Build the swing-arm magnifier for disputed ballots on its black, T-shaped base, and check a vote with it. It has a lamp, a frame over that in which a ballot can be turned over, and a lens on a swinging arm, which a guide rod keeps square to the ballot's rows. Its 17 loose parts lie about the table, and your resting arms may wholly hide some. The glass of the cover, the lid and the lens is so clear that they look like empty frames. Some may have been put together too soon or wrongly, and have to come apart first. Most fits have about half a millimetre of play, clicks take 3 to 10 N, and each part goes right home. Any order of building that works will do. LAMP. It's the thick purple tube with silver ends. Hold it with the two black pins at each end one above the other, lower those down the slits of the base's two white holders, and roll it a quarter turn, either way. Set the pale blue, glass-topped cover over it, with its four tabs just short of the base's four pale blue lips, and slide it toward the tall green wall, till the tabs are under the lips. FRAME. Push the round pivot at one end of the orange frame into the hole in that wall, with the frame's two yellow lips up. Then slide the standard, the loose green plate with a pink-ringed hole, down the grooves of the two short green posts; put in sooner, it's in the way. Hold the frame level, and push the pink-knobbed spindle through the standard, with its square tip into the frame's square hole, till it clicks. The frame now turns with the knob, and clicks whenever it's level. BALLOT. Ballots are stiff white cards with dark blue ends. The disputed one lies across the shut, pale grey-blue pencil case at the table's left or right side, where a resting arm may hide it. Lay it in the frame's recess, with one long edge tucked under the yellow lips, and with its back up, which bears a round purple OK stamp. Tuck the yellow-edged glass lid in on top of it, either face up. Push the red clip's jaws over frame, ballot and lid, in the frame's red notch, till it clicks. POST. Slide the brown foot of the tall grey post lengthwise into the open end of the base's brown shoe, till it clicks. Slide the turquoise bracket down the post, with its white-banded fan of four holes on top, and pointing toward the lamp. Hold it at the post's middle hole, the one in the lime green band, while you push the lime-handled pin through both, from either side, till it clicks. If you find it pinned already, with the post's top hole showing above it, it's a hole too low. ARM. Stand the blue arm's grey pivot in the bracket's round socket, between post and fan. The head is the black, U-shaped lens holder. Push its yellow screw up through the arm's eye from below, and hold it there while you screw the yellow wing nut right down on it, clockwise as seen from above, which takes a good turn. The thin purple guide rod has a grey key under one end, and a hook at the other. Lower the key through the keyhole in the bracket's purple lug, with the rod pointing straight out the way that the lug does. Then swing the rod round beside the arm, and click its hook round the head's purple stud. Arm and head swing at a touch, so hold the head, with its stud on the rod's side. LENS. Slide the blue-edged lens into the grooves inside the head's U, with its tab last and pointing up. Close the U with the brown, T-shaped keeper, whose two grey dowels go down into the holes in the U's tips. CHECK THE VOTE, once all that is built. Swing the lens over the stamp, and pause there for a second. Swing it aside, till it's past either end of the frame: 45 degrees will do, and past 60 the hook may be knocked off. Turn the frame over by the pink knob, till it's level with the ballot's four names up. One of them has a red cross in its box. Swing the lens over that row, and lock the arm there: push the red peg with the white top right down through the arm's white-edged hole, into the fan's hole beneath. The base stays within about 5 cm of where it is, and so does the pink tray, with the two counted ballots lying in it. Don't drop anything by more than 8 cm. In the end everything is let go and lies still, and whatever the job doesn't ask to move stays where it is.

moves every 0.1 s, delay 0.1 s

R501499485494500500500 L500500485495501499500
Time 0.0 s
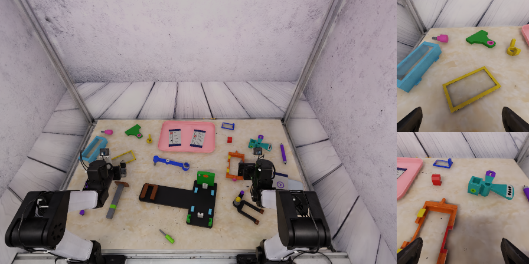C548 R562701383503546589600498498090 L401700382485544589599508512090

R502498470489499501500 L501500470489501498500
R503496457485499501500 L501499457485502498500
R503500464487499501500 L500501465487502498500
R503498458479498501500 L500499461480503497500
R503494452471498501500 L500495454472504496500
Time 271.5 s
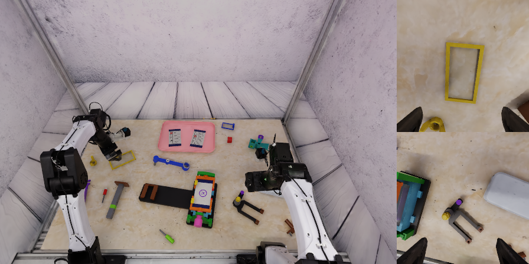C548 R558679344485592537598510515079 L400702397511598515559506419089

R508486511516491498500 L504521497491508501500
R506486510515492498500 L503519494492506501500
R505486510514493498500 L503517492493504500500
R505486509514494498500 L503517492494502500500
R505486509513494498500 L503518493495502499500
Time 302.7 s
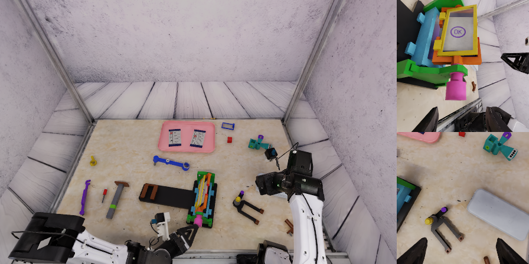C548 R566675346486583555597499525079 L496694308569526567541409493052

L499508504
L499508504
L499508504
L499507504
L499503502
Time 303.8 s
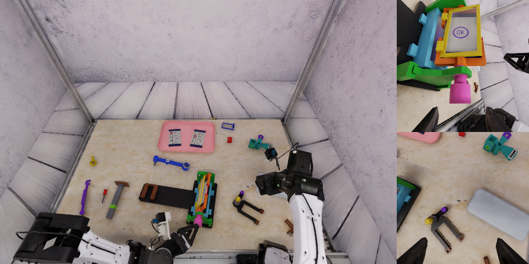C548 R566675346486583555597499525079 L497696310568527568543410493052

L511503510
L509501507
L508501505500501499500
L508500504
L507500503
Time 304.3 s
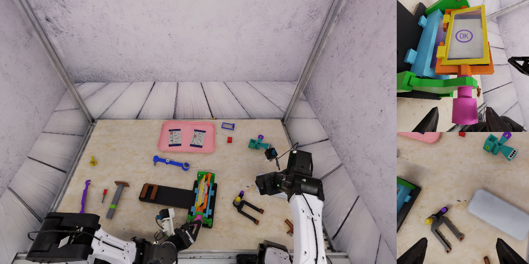C548 R566675346486583555597499525079 L499698314567528569544410493052

L507500504
L507500505
L506500504
L505500502
L503499499
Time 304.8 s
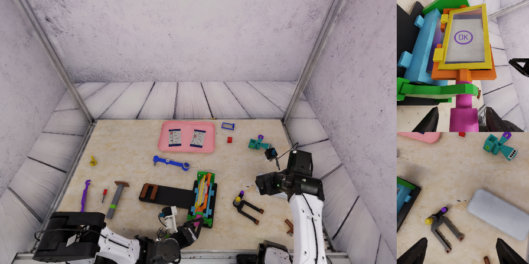C548 R566675346486583555597499525079 L501698316567527569543410493052

L503500499
L502499499
L502499500
hold
hold
hold
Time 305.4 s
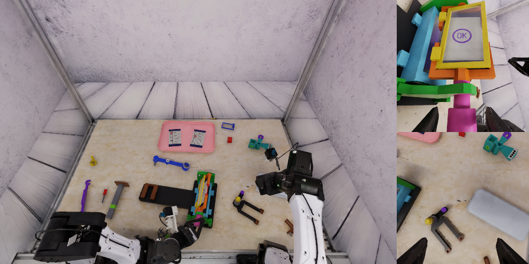C548 R566675346486583555597499525079 L502698315568527568543410493052

hold
L500500500501499501495
L500500500501499501495
L499501500500499501492
L498501500500499501492
L498502500500499501492
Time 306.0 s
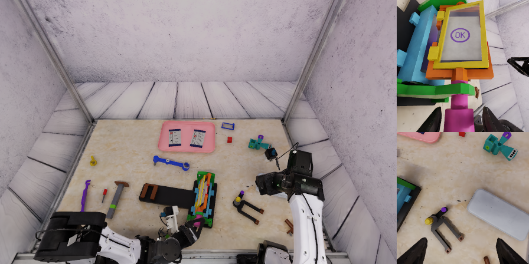C548 R566675346486583555597499525079 L502697316568527568543410493043

L498502500500499501492
L498502500500499501492
L498502500500499501492
L499501500500500500492
L499500501500500500492
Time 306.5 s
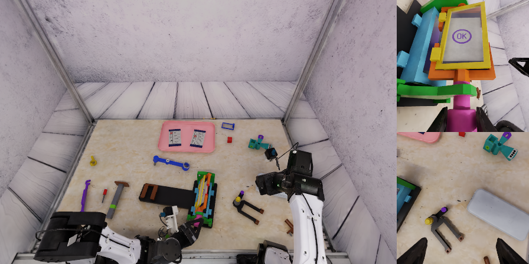C548 R566675346486583555597499525079 L502698316567528569544410493029

L500499500500500499492
L500499500500500499495
L500499499500500499495
L500499500500500499506
hold
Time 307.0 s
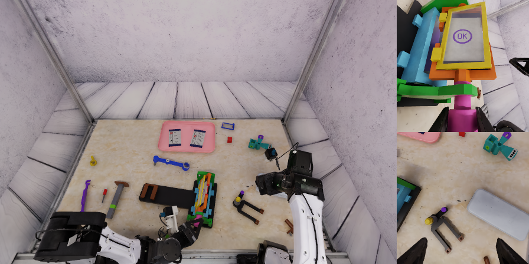C548 R566675346486583555597499525079 L502698316567528569544411493028

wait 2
L495505499501499508500
L490509498502498515500
L489510498502498516500
L490509498503498522500
L490508499505498528500
L489508499506499533500
L488508499507500536500
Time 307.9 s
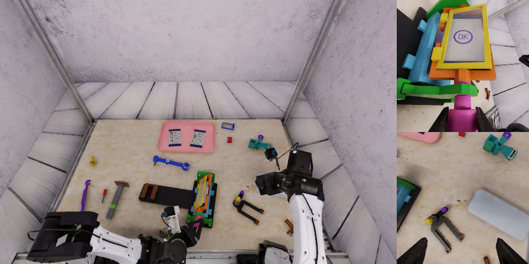C548 R566675346486583555597499525079 L502698315560536571558419492028

L487509499506500536500
L486511499506501537500
L486510499506501535500
L486509500507501535500
L485508500507501534500
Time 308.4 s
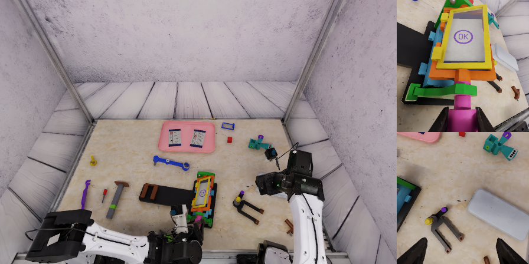C548 R566675346486583555597499525079 L502699316545550574581443489028

L485506499506501534500
L487505499506501533500
L489503499506501532500
L490502498506502531500
L491501498505502530500
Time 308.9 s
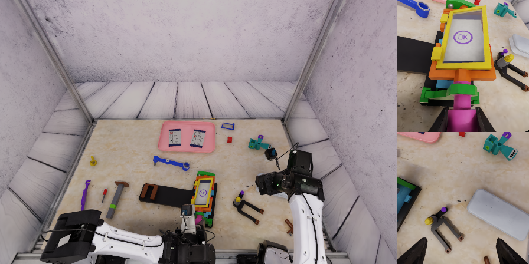C548 R566675346486583555597499525079 L501699316528557577595472487028

L493501499504501528500
L496500500503501527500
L496500500502501520500
L496500499501501513500
L497500499500501507500
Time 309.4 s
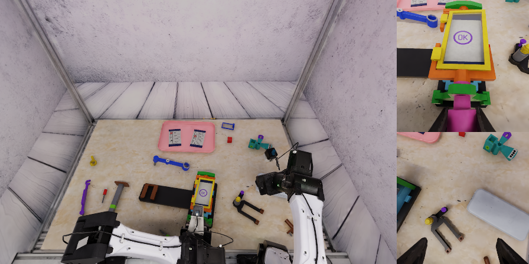C548 R566675346486583555597499525079 L501699316511559580599499486028

L497500499500501505500
L497500499500501505500
L497500499500501505500
L498500499500501504500
L498500499500501503500
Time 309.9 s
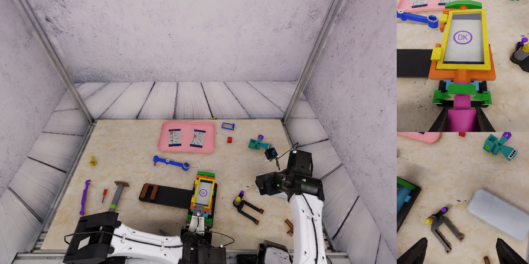C548 R566675346486583555597499525079 L501699316510560580599502486028

hold
hold
hold
hold
R488504500493504503500
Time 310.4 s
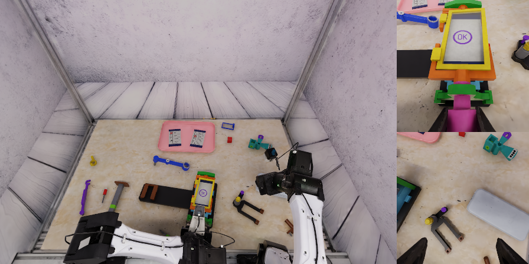C548 R566675346486583555597499525079 L501699316510560579599504485028

R475508500487508507500
R463509499480511509500
R460508497478515509500
R475505496483515506500
R476505494483517503500
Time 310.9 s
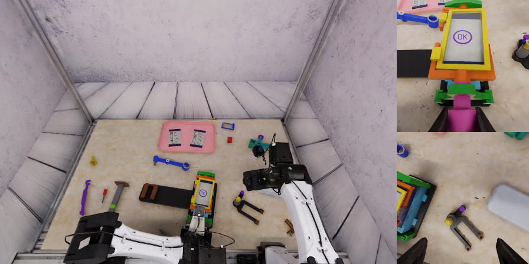C548 R553678347480590540597511522079 L501699316509560579599504485028

R473505492481517502500
R475504494483514500500
R473505493483515498500
R471505491482517495500
R473503492484514495500
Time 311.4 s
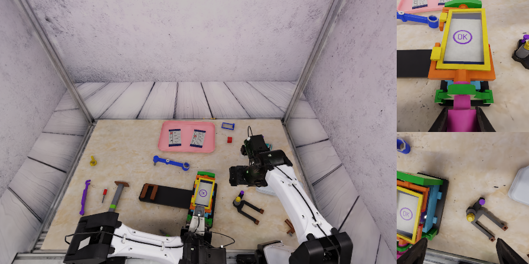C548 R540679346483596524598517506079 L501699316509560579599504485028

R472504492485515492500
R473504491486516489500
R473503492487515488500
R470505493489514488500
R472505493491514486500
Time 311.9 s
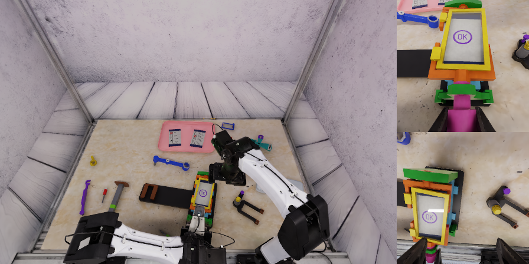C548 R524681345491599509599510493079 L501699316509560579599504485028

R470505492492513485500
R481504493494510487500
R487506492496509488500
R492506491497508489500
R490506493498506489500
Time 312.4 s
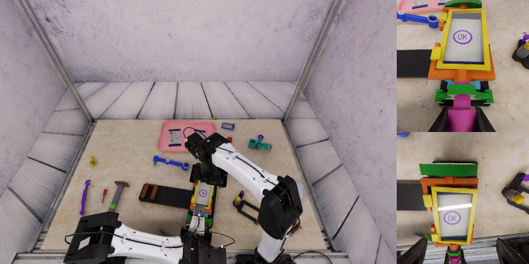C548 R510683344501600502598499483079 L501699316509560579599504485028

R488506493498504490500
R492506494498504490500
R499504495498503491500
R505505496499502493500
R509507497499502494500
